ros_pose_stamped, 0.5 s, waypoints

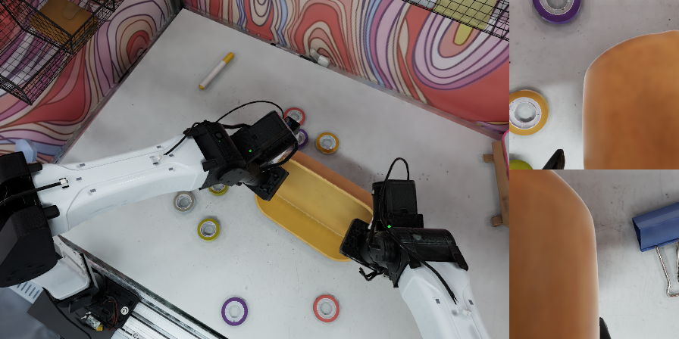R 323 -140 74, 14 8 -99, 2 -100 -8, 3. L 364 82 97, 34 -18 -92, -23 -97 11, 43. Camera 142 -12 742, 32 18 -93, 47 -88 -1
right_pose: {position: {x: 0.3232, y: -0.1399, z: 0.0741}, orientation: {x: -0.997, y: -0.006, z: -0.070, w: 0.042}}
right_gripper: {position: 0.0030}
left_pose: {position: {x: 0.3636, y: 0.0821, z: 0.0966}, orientation: {x: 0.975, y: -0.106, z: 0.180, w: 0.075}}
left_gripper: {position: 0.0430}

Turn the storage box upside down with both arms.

right_gripper: {position: 0.0000}
left_pose: {position: {x: 0.3498, y: 0.0897, z: 0.0786}, orientation: {x: 0.989, y: -0.118, z: 0.069, w: 0.053}}
left_gripper: {position: 0.0436}
